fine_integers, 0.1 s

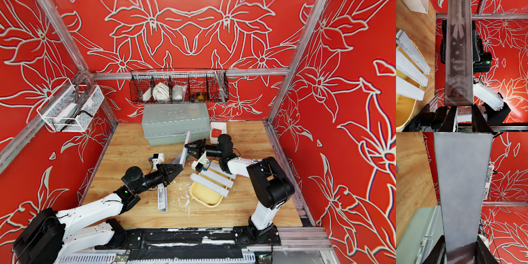R 332 -8 228, 19 98 0, 1 0 100, 32. L 221 23 236, 42 -91 -2, 1 -1 100, 15. Camera -134 -63 859, 67 0 -74, -3 -100 -3
33176,-782,22845,2135,21318,21247,3250,22115,2258,23624,15598,3428,3310,1527

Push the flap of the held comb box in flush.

32876,-657,22840,1981,21434,21346,2537,23309,2826,23541,15558,3567,3448,1500
